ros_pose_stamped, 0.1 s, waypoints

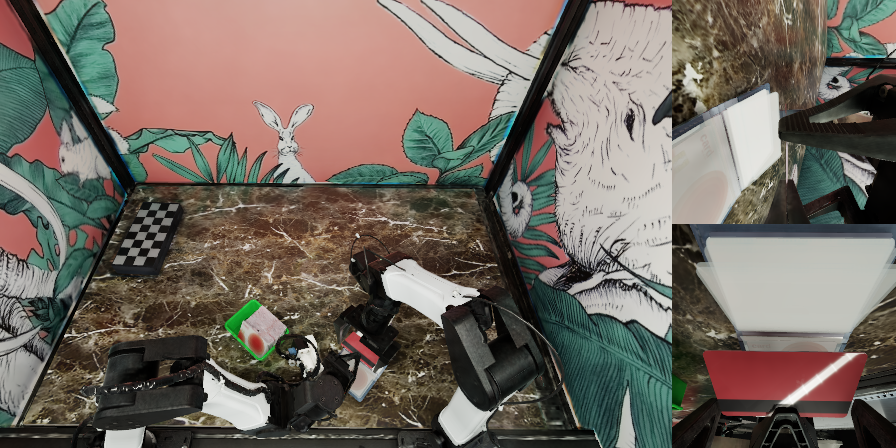R 178 -131 71, -32 28 -91, -63 -77 -2, 93. L 166 -123 67, 70 -60 -39, 29 -26 92, 0. Camera -128 -75 881, 63 -1 -77, 0 -100 1
right_pose: {position: {x: 0.1778, y: -0.1308, z: 0.0710}, orientation: {x: -0.920, y: 0.327, z: 0.200, w: 0.081}}
right_gripper: {position: 0.0926}
left_pose: {position: {x: 0.1663, y: -0.1230, z: 0.0668}, orientation: {x: 0.757, y: 0.346, z: 0.236, w: 0.501}}
left_gripper: {position: 0.0002}

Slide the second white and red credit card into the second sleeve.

right_pose: {position: {x: 0.1778, y: -0.1308, z: 0.0708}, orientation: {x: -0.920, y: 0.327, z: 0.201, w: 0.080}}
right_gripper: {position: 0.0808}
left_pose: {position: {x: 0.1663, y: -0.1230, z: 0.0663}, orientation: {x: 0.755, y: 0.350, z: 0.233, w: 0.503}}
left_gripper: {position: 0.0000}
